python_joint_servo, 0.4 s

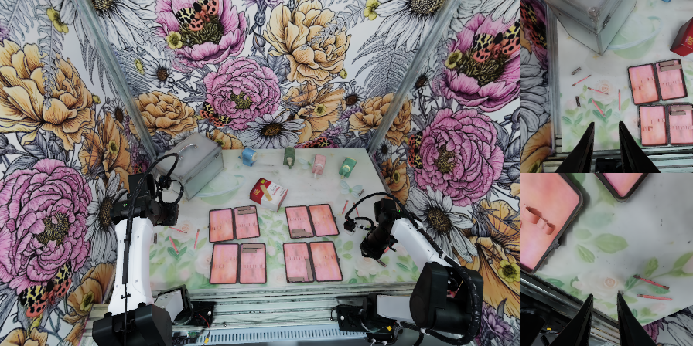R joints -8 77 48 -60 -1 -57, 208 -333 62, 2 0 -100, 75 -66 2, 30. L joints 18 64 66 -65 8 16, 250 361 205, 47 1 -88, 0 -100 -1, 31. Camera -130 66 885, 64 0 -76, 3 -100 2
right.servo_j([-0.133, 1.347, 0.846, -1.042, -0.014, -0.998])
right.gripper.move(0.030)
left.servo_j([0.309, 1.114, 1.153, -1.132, 0.134, 0.282])
left.gripper.move(0.031)

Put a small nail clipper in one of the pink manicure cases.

right.servo_j([-0.449, 1.396, 0.838, -1.003, -0.001, -1.259])
right.gripper.move(0.035)
left.gripper.move(0.030)
